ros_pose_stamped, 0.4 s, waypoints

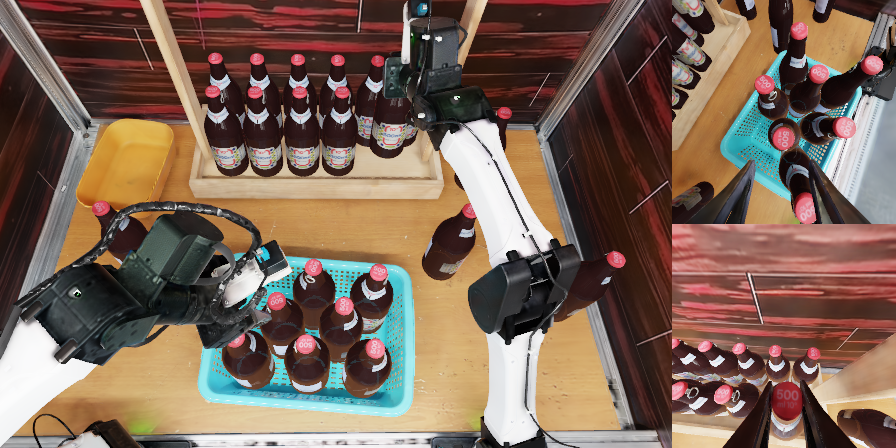R 615 -156 326, 90 8 -43, 9 -100 0, 28. L 198 80 264, 26 -52 -81, -90 -43 -1, 55. Camera -7 -12 867, 48 -4 -88, -1 -100 3
right_pose: {position: {x: 0.6147, y: -0.1565, z: 0.3263}, orientation: {x: -0.846, y: -0.040, z: -0.532, w: 0.024}}
right_gripper: {position: 0.0284}
left_pose: {position: {x: 0.1976, y: 0.0804, z: 0.2638}, orientation: {x: 0.806, y: -0.508, z: 0.260, w: 0.159}}
left_gripper: {position: 0.0553}

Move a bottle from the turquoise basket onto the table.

right_pose: {position: {x: 0.6170, y: -0.1409, z: 0.2847}, orientation: {x: -0.842, y: -0.036, z: -0.538, w: 0.026}}
right_gripper: {position: 0.0000}
left_pose: {position: {x: 0.2029, y: 0.0673, z: 0.2469}, orientation: {x: 0.796, y: -0.506, z: 0.282, w: 0.177}}
left_gripper: {position: 0.0563}
